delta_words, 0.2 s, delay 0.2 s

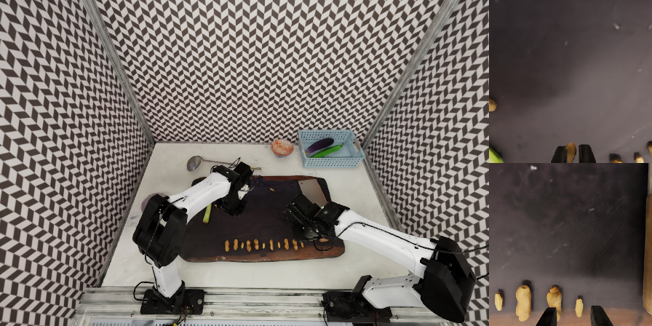R 214 771 306, -1 97 25, 99 -2 11, 27. L -39 773 385, 4 100 3, 86 -2 -51, 9. Camera 865, 1 77 63, 100 -1 0

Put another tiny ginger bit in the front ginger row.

R left 24 up 5 away 61 tipnear 4 ccw 15 tipright 2 open 1 L left 18 down 1 near 48 tipaway 3 ccw 16 close 9
